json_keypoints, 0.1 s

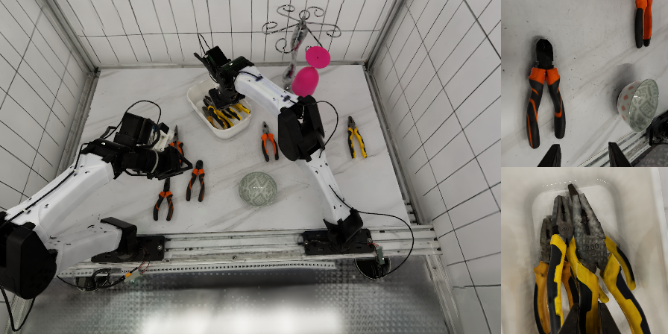R 468 26 97, 39 16 -91, 43 -90 3, 13. L 200 139 130, 21 -58 -78, -2 -80 59, 35. Camera -183 -34 845, 47 -2 -88, -4 -100 1
{"right": {"points": [421.0, 7.5, 206.2, 460.7, 41.3, 96.8, 475.0, 11.3, 97.8]}, "left": {"points": [174.8, 209.2, 224.1, 199.3, 117.0, 146.3, 200.5, 161.1, 113.8]}}

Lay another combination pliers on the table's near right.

{"right": {"points": [422.7, 8.0, 222.5, 470.8, 38.3, 116.4, 479.3, 20.2, 117.0]}, "left": {"points": [174.8, 209.1, 223.9, 199.4, 116.5, 146.4, 200.5, 161.5, 113.2]}}
